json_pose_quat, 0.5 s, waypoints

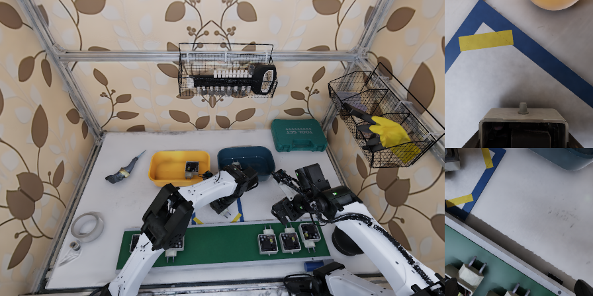R 237 -224 152, 40 23 -88, 50 -87 0, 94. L 327 -9 38, 28 26 -93, 62 -78 -3, 59. Camera -107 30 867, 65 -7 -76, -9 -100 2
{"right": {"position": [0.237, -0.224, 0.152], "rotation": [0.061, -0.938, -0.251, -0.232], "gripper": 0.094}, "left": {"position": [0.327, -0.009, 0.038], "rotation": [0.077, -0.927, -0.322, -0.177], "gripper": 0.059}}

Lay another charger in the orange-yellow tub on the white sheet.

{"right": {"gripper": 0.095}, "left": {"position": [0.333, -0.005, 0.046], "rotation": [0.075, -0.921, -0.329, -0.196], "gripper": 0.017}}
